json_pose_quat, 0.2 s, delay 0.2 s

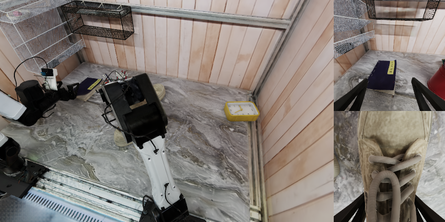R 278 -52 36, 12 -15 -98, -71 -71 2, 79. L 376 318 134, 99 8 -14, 8 -100 5, 93. Camera -103 -319 636, 65 20 -73, 29 -96 0
{"right": {"position": [0.278, -0.052, 0.036], "rotation": [0.044, 0.920, -0.381, 0.085], "gripper": 0.079}, "left": {"position": [0.376, 0.318, 0.134], "rotation": [0.009, -0.753, -0.047, -0.656], "gripper": 0.093}}

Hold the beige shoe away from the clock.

{"right": {"rotation": [0.045, 0.919, -0.381, 0.087], "gripper": 0.043}}
